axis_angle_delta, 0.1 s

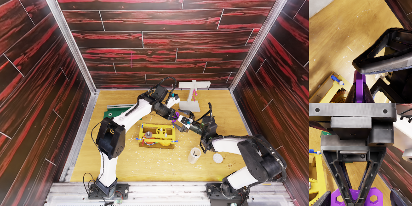R 341 -62 187, 60 79 -8, 71 -48 52, 79. L 342 -52 181, 0 -71 -71, -70 -50 50, 6. Camera -124 62 885, 63 0 -77, 0 -100 -1

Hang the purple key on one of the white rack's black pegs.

right position: -0.1 0.1 -0.1; rotation: -0.04 0.10 0.99 0.5; gripper: 3.9
left position: 0.1 -0.1 0.2; rotation: -0.46 -0.89 -0.01 0.3; gripper: 0.0
